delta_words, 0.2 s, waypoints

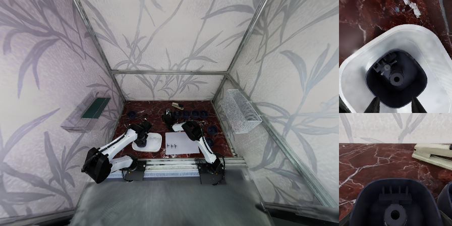R 3 820 642, -3 31 95, 100 -1 3, 84. L -224 763 322, -22 96 19, 60 -2 80, 38. Camera 867, 2 78 63, 100 -2 0

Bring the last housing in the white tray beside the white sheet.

R down 2 tipright 1 close 7 L left 5 near 4 tipnear 1 tipleft 2 open 1
